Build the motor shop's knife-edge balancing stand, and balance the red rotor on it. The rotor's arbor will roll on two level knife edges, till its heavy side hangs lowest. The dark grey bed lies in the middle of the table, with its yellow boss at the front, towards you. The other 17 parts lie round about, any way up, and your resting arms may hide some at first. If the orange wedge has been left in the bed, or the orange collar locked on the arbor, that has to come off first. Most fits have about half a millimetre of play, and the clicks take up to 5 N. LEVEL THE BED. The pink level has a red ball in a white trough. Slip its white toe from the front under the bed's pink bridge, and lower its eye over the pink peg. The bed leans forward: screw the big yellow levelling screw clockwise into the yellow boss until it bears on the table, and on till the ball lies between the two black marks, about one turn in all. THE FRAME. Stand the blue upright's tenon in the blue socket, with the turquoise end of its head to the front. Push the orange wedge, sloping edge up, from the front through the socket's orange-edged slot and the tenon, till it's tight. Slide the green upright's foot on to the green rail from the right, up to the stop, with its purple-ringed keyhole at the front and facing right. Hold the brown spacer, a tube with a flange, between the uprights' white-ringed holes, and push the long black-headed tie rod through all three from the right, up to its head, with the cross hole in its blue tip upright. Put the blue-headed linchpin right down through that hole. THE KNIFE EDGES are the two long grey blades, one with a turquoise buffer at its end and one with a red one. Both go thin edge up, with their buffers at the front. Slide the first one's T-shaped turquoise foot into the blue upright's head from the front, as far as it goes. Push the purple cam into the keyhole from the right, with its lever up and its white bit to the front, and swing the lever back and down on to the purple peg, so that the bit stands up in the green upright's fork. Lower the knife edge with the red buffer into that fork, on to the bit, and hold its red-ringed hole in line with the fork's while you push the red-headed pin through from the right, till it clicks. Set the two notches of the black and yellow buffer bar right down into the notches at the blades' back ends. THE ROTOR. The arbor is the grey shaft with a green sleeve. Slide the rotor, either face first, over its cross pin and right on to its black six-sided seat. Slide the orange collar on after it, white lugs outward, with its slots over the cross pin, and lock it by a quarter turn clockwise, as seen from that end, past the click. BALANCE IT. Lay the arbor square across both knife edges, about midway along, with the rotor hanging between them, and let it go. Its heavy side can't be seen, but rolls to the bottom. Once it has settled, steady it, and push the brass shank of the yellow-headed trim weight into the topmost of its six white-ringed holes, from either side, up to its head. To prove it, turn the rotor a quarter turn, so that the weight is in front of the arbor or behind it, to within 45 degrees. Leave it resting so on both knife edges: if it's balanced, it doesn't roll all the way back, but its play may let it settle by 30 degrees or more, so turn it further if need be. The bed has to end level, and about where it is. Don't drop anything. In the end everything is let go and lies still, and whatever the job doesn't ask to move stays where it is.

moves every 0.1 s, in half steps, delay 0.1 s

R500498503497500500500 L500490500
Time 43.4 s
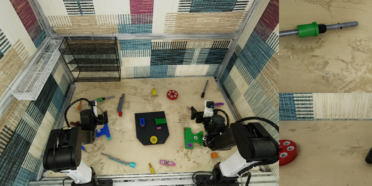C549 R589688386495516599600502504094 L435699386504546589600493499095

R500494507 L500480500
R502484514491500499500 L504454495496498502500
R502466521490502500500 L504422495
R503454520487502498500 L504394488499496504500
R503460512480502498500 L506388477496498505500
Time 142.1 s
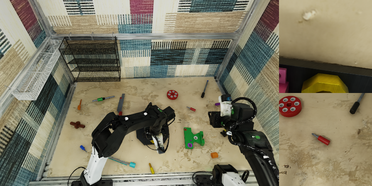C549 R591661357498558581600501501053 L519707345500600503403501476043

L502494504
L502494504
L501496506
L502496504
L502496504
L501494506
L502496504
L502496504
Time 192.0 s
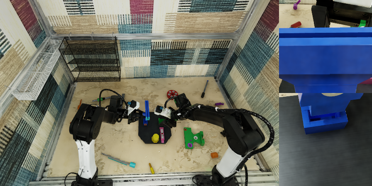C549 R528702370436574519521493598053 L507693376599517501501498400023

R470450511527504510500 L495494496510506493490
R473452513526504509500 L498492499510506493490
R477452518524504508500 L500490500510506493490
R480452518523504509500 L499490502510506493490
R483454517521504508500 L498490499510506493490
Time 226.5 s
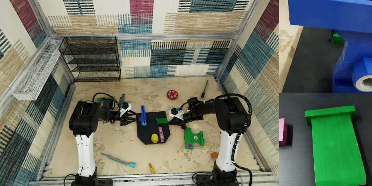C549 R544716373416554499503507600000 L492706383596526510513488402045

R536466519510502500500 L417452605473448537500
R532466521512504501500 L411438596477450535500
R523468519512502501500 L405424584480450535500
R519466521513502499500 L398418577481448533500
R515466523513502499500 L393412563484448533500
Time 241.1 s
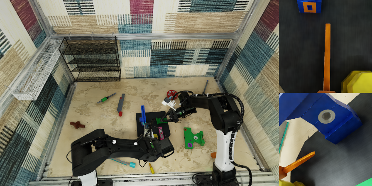C549 R530701370410537479512569571000 L511704341500575567600494507015

L469524512512494514490
L465524514511494515490
L464522516511494515490
L461520516510494517490
L461516516510494517490
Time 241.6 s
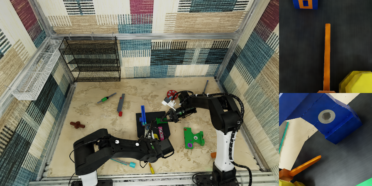C549 R530701370410537479512569571000 L511706342500574567599493507015

L458516517510494517490
L459514515510494517490
L459514512510494517490
L460512511508494516490
L460512511510494517490
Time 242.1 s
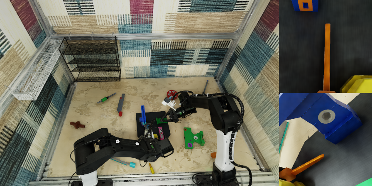C549 R530701370410537479512569571000 L511707343500574567599493507015

L460512511510494517490
L460512511508494516490
L464510509507494515490
L477504508507496510490
L488498503505498506490
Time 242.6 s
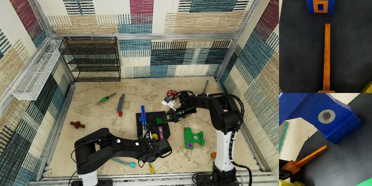C549 R530701370410537479512569571000 L507709344495572569600498509015

L492498501
hold
hold
hold
hold
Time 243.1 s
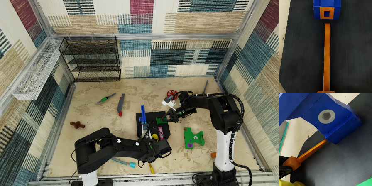C549 R530701370410537479512569571000 L506708344493571571599499510015

hold
hold
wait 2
L500498503
L500498507
L500498510
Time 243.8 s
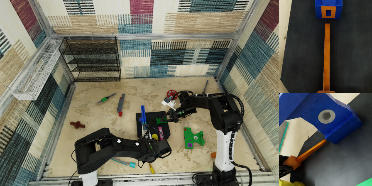C549 R530701370410537479512569571000 L506708344493571570600500510015

L499496514
L503496512
L507498507
L509496504499500494490
L510498503499500494490
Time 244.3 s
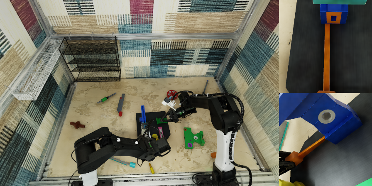C549 R530701370410537479512569571000 L505708346491571570599502510015

L510496503499500494490
L510496503499500494490
L510496503499500494490
L510496503499500494490
L510498503499500494490
L509498501
L508496503
L506496502
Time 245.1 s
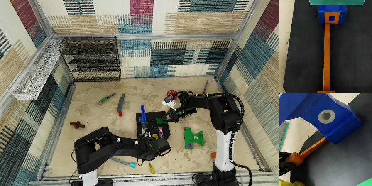C549 R530701370410537479512569571000 L505708346492571570599501510015

L504496501
L504496501
hold
hold
hold
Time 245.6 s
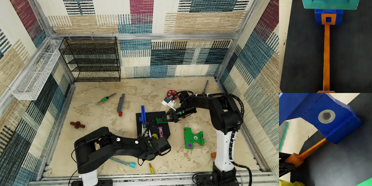C549 R530701370410537479512569571000 L506708346493571570599500510015

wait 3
L502498501
L500498507
L499500512501502498490
L498502516
L497502518
L497502518
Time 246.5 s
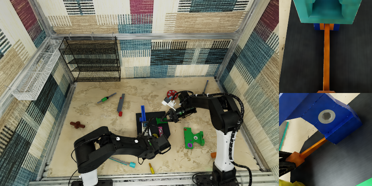C549 R530701370410537479512569571000 L506708348493571570599499510015

L497504510
L499504504
L499504502
L498504499
L500504500
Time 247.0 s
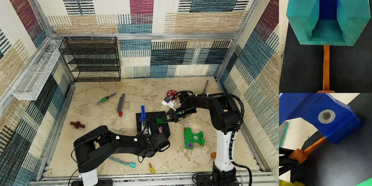C549 R530701370410537479512569571000 L506707350494571570600499510015

L500504500
L500504500
L500504500
L498504499
L500504497
L500504497
hold
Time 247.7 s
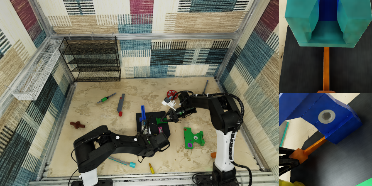C549 R530701370410537479512569571000 L506708350494571570600499509015

hold
L498502503499500502507
L499502509
L498502516
L498500523
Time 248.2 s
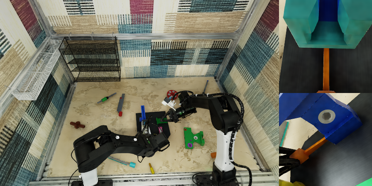C549 R530701370410537479512569571000 L506708350494571570600499509015

L497500528
L498500530
L499502532
L499502532
L498500533
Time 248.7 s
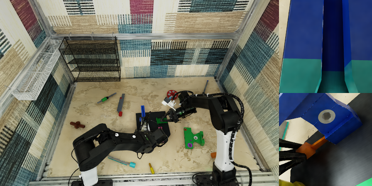C549 R530701370410537479512569571000 L505708355495571570600498509015

L499500532
L500500524
L499500522
L499500522
L500500524
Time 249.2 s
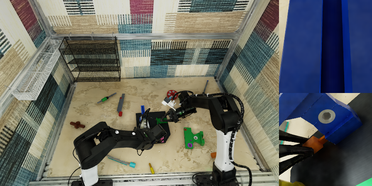C549 R530701370410537479512569571000 L505708359495571570600498508015

L500500524
L500500524
L501500523
L500500520
L502500518
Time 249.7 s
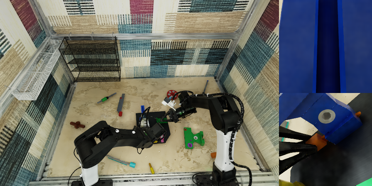C549 R530701370410537479512569571000 L505708360495571570600500507015

L500500517
L500500517
L502500518
L501498516
L501498516
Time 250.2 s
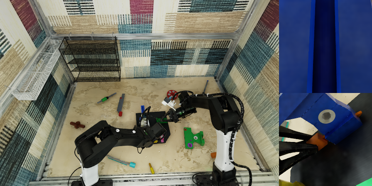C549 R530701370410537479512569571000 L505708361494572569600501507015

L499498514
L499498514
L501498516
L501498516
L499498514
L499498514
L499498514
L499498514
L500500510501498498514
L500500503500498500508
hold
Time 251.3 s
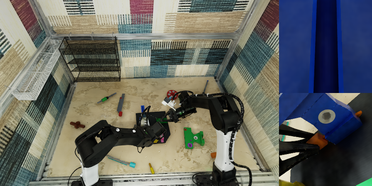C549 R530701370410537479512569571000 L504708362494572569600500508023

L506498492
L505498494
L503498492
L503498492
L506498492
L502498494
L502498494
L500502493
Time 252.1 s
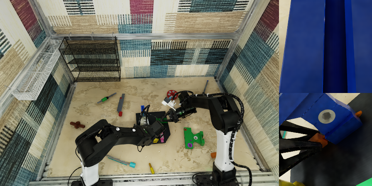C549 R530701370410537479512569571000 L504708363494572569600500509023

L499500494
hold
hold
hold
hold
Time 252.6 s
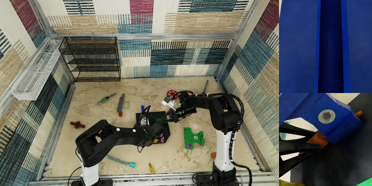C549 R530701370410537479512569571000 L504709362493572569600501508023

hold
R506492499496502495500 L500494497
R510484500495504489500 L500490493
R524466498492510474500 L500482483
R536448494488516462500 L501472478
R555438488487524449500 L499464477
R569438486487528443500 L497456480
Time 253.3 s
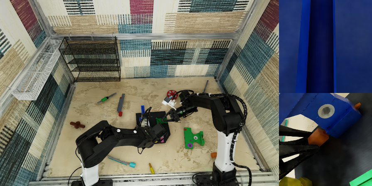C549 R532698369413544480521572567000 L505709359493574567600502508023

R581464480483534438500 L495456486505498496500
R586488473478536435500 L493464490
R591502467476538434500 L494472495
R595508460478540435500 L495478496
R603508456481544434500 L496478499
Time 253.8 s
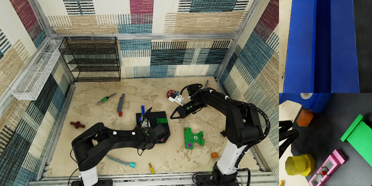C549 R544690367428569490554564554000 L505705356494574567600502507023

R606506456482546436500 L496480502
R608500457486546438500 L496478505
R609498455487546439500 L496478505505498496500
R606496453490546441500 L496478505505498496500
R604494452493546445500 L498482503
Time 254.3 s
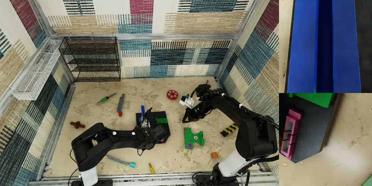C549 R560689360453588498583545532000 L505704355494574567600502508023

R596492453496542450500 L498490503
R590490457500540456500
R579492463501534461500
R568492468502528467500
R555494475502522474500
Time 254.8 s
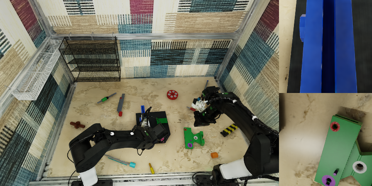C549 R574686353474596505596525512000 L505702356494572569600500508023

R545498478501518478500
R534498483502514484500
R527500487502510487500
R524500490501508488500
R520500492503506490500
